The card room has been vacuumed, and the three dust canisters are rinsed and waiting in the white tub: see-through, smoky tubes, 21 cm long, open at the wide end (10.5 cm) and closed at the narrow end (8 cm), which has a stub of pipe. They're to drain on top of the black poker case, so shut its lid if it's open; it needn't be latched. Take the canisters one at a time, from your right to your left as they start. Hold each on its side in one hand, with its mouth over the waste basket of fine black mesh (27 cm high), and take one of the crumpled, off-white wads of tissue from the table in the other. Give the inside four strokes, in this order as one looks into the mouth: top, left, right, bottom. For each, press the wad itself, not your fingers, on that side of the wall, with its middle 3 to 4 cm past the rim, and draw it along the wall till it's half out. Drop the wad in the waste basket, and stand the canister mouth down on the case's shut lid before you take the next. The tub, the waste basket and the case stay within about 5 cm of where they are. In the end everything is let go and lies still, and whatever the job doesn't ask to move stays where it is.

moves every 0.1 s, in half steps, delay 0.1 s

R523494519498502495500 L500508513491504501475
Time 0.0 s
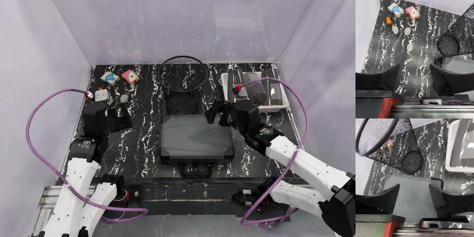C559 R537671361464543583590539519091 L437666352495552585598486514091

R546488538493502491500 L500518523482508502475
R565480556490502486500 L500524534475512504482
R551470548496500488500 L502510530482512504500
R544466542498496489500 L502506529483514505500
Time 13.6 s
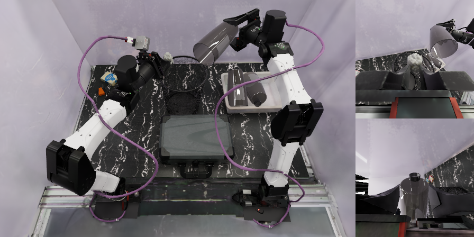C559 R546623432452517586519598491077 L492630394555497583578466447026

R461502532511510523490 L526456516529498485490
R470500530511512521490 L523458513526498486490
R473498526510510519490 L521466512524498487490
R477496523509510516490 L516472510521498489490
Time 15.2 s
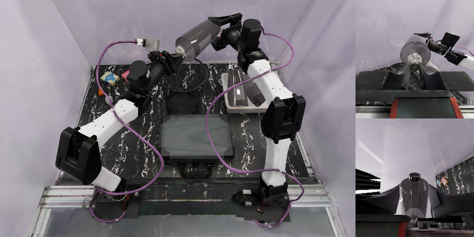C559 R533624438453503588501600497077 L501624396556477579573469439026

R501502504 L498496506
hold
hold
hold
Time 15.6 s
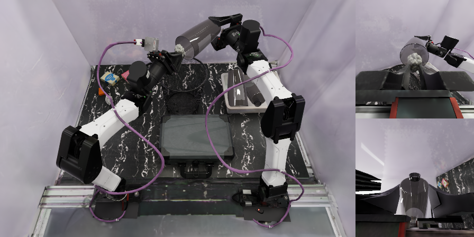C559 R533624439454502589500600498077 L501623397555475580574469440026

hold
hold
L516484514509502493490
L531466531518504485490
L544462544524506481490
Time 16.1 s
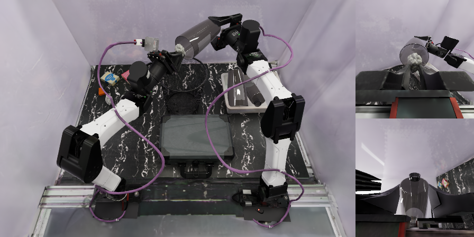C559 R533624439454502589500600498077 L503624398555473579573469439026

L546454549530506477490
L542444543533506474490
L539434540536504473490
L518408519532504477490
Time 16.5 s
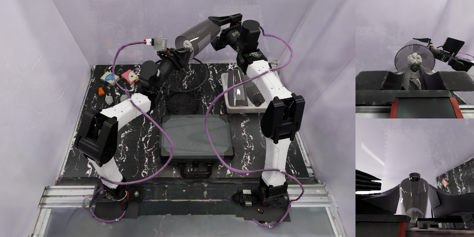C559 R534624439455502589501600498077 L511625408554462575569469434026

L497386501525502484490
L486402491517502489490
L485420488512500491490
L481450476508502496490
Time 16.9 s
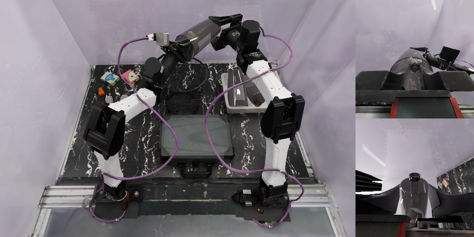C559 R534624439455502589499600497077 L513618410553454572567470432026

L477464464507504498490
L468464454507504498490
L465462445507506498490
L462454446510506497490
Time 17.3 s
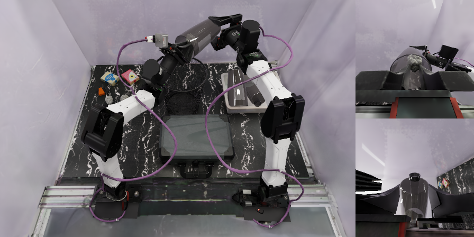C559 R533625439454502589500600497077 L511619406554456572566470431026

L459454449510504497490
L462472458496500488490
L468486465483496477490
L476490478471492468490
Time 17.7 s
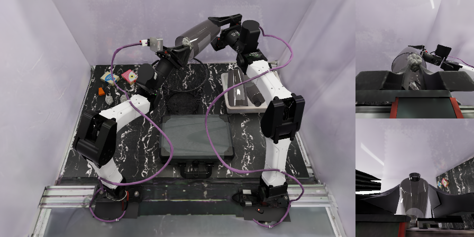C559 R533625439454503589501600497077 L507619401553456572565467432026

L479492492462488465490
R502498501 L486492497455488465490
L485494501450486467490
L480494501448484468490
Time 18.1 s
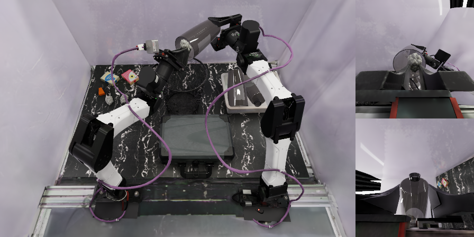C559 R533625439454503589501600497077 L507621401543463583561445444026

L480488503448484466490
L480480503451482465490
L480478503451482465490
L480482501450482467490
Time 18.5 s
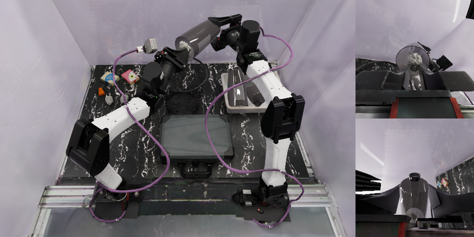C559 R533625439454503589501600497077 L506623402532479593555424464026

L481488499448484466490
L480492497448484466490
L481496495446486467490
L482500496460488477490
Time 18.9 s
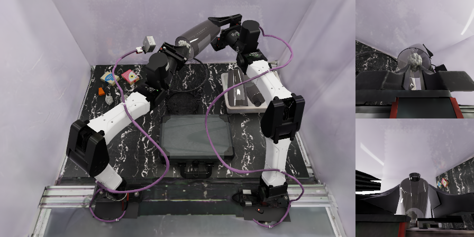C559 R533625439454503589501600497077 L505622403523497597544411487026

L484508496472490488490
L488520498482492496490
L492522499487494502490
L494514500491494501490
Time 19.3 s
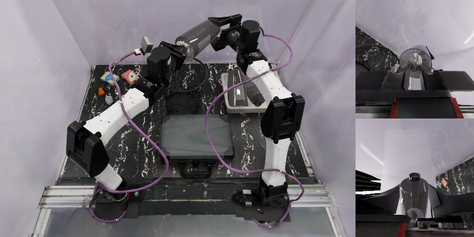C559 R533625439454503589501600497077 L504624403520506598539408498026

R502496501 L496510501493496502490
R502496501 L496506501
R502496501 L497504501
R500496500
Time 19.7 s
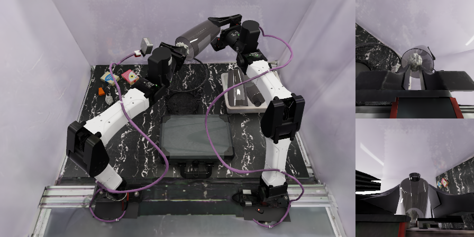C559 R533625439454503589501600497077 L504625403518508598538408500026

R500496500
R500496500
R502496501
R500496500 L497494501
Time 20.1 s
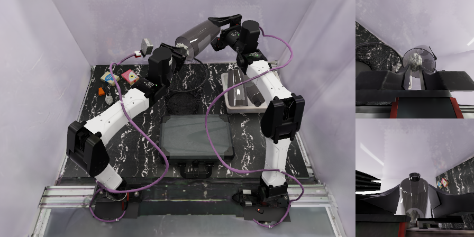C559 R533625439454503589501600497077 L504626403518510598539408502026

L498490499
L498492499
R500496500 L500494500
L500496500
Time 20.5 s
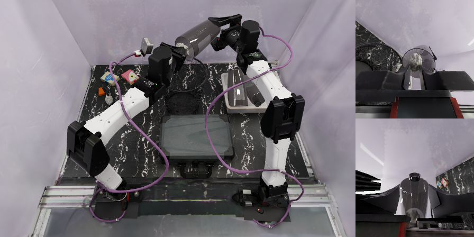C559 R533625439454503589501600497077 L504625403518510598540408502026

L500496500
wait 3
L513496516508504495490
L528494529515510488490
L536494543521510482490
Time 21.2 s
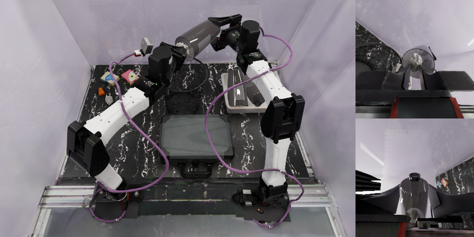C559 R533625439454503589501600497077 L504625404518508598538408500026

L537492550525510479490
L515484546524508481490
L487474542521506482490
L480472527516506487490
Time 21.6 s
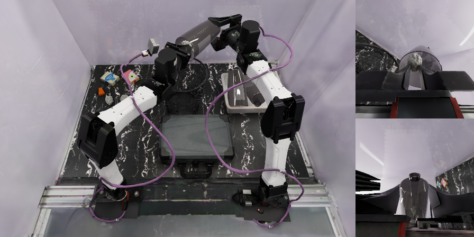C559 R533625439454503589501600497077 L509627412521499598532406493026

L486476516512504491490
L479472492506502500490
L465466479501500509490
L455470471495500513490
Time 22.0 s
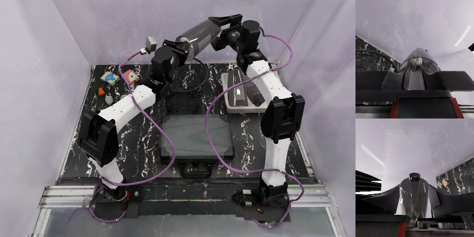C559 R534625439455503589500600497077 L508626413523497597530405490026

L447470464492500516490
L442468462492500516490
L442474462492500516490
L464484459490512511490
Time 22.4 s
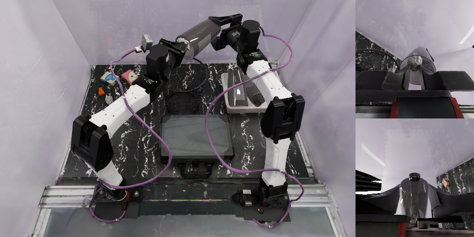C559 R534624439455502589500600497077 L503623408525504597535407495026

L487492455489524507490
L506498466491536501490
L526504475492546497490
L534502483496552492490
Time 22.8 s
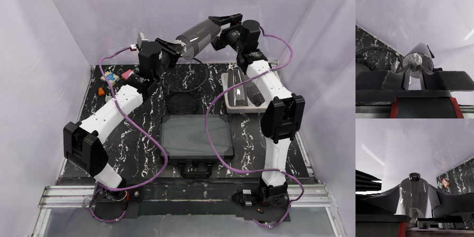C559 R534624439455502589500600497077 L502624404534509593537407496026

L537496486500554489490
L540496489503556486490
L542494490505556485490
L543486488512558483490
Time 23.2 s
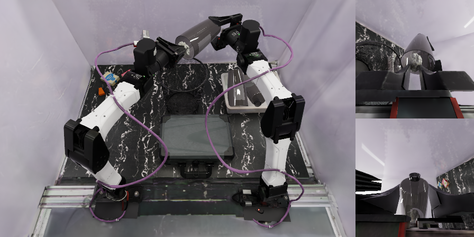C559 R534624439454502589500600497077 L506626404554510583531405491026

L541476487518558481490
L544472497523540478490
L548474509527522478490
L545464493524512485490
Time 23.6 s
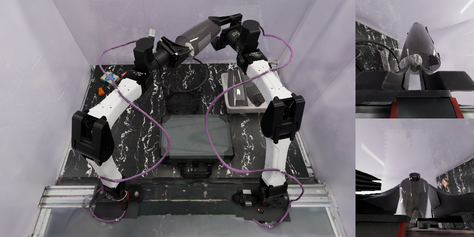C559 R533624439454502589500600498077 L511627406569502572521404483026

L537454473522506493490
L525454467516504497490
L515458471513504498490
L498462463508506503490
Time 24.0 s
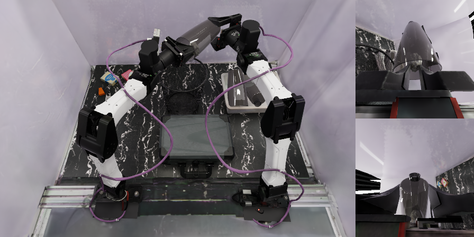C559 R533625439453503588502600497077 L515626406569498572519404479026

L488464451503508510490
L484466439498508512490
R503500503 L479468430495510515490
R505498504 L479472429493510514490
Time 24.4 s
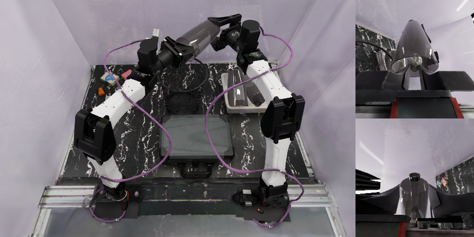C559 R533625438453503588501600497077 L513624402569502572522404482026

R505500504 L479480430493512514490
R505500504 L473482452510512521490
R505500504 L465482474527512525490
R505500504 L474492495539510533490
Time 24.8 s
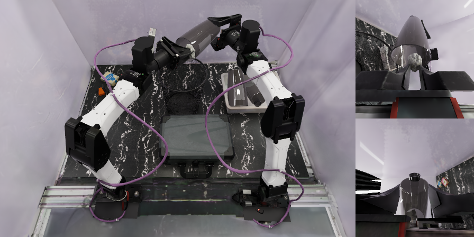C559 R533625439454503588501600497077 L511623397570508571529406482026

L483504511543502539490
L491504514546500544490
L497504514546498544490
L498506516545496546490
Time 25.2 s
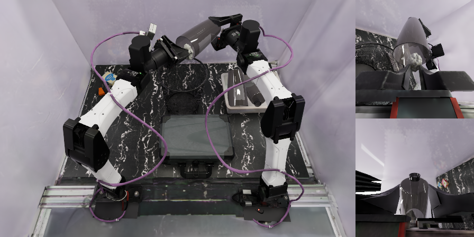C559 R534625439455503589500600497077 L508623399569507572544417466026

R497500497 L503512516544496548490
L506516517542496549490
L504514518542496549490
L501512520542494549490
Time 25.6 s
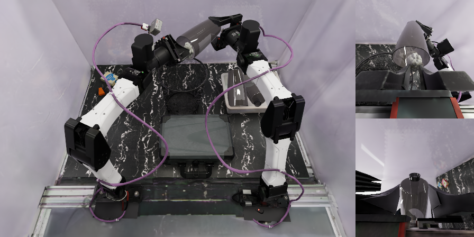C559 R534625439455503589500600497077 L509625400567508574560435453026

L499512519542494549490
L499510519542494549490
L501510520541494551490
L511510528533494533490
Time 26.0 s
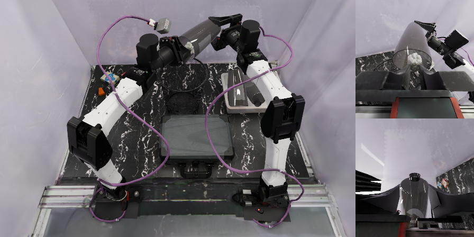C559 R534625439455503589500600497077 L510626403563508577572459445026

L522512534524496515490
L519530528512498513490
L514540520505498515490
L505530508502500513490
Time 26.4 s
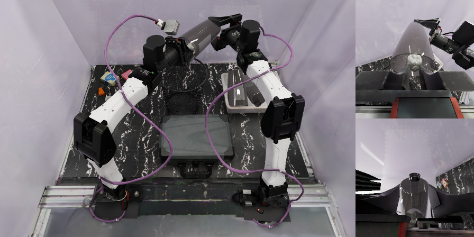C559 R533625439454503589501600498077 L512629406561507579576469443026

L505528504500500511490
L491514488496502511490
L480504474493504512490
L473506463490506516490
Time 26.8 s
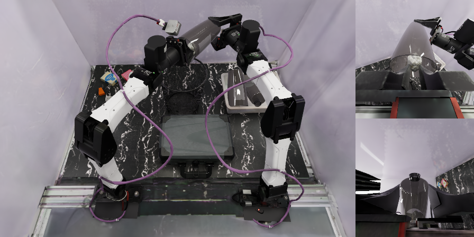C559 R533625439454503589501600498077 L512629406561508579577471443026

L468508452488506517490
L467506445486508516490
R504498501 L467508443486510516490
R504498501 L468496454488506509490
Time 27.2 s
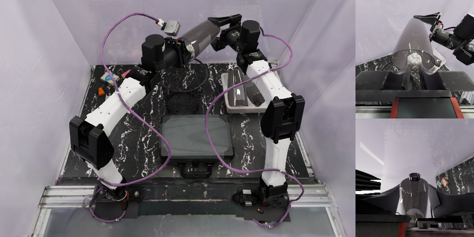C559 R533625439453503588501600497077 L509629401561515578578473444026

L469484463493504502490
L467484467495502502490
L467480467
L467478467497502501490
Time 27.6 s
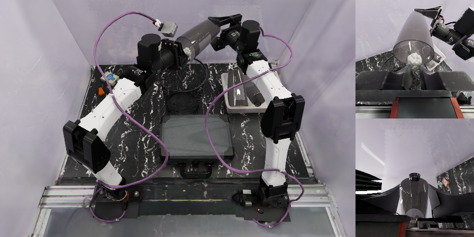C559 R533625439453502588499600497077 L506629398561520577579472445026

L469478468
L472484471497502501490
L474488473
L475490474497502501490
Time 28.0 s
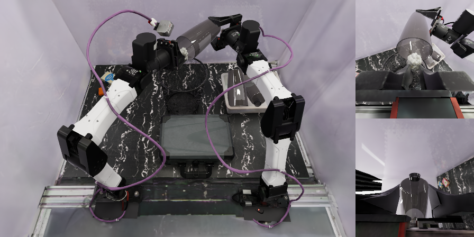C559 R533625439454502589499600497077 L503627395560522577579472446026

L475488474497502501490
L478488477499502502540
L483488481500502500540
L488486485503502499538
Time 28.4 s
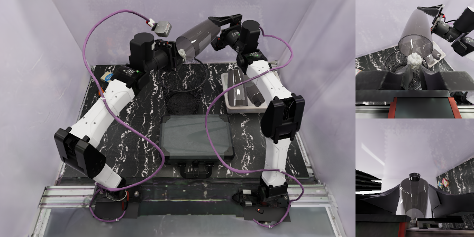C559 R533625439454503589500600497077 L501627394559524577580472447062

L488486487503502499505
L490484488
L490484488
L490486488
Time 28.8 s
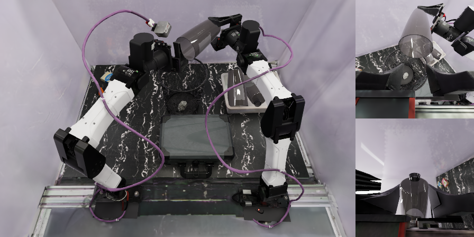C559 R533625439454503589500600497077 L501627393559524577580472447066

L493490491
L498502495
L502512501
L503518503
